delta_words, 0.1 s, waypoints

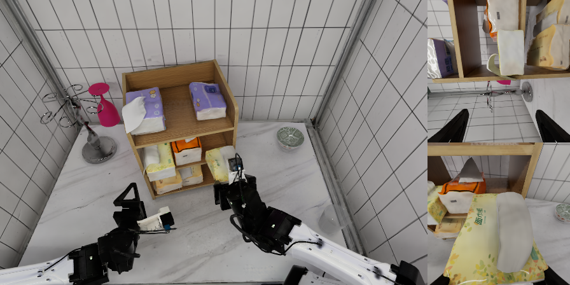R 43 644 398, -24 39 89, 97 3 25, 75. L -228 654 346, -2 8 100, -2 100 -8, 92. Camera 882, 0 76 64, 100 1 0

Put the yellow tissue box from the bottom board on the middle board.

R left 5 down 11 away 13 tipaway 0 close 7 L right 1 tipaway 0 open 1
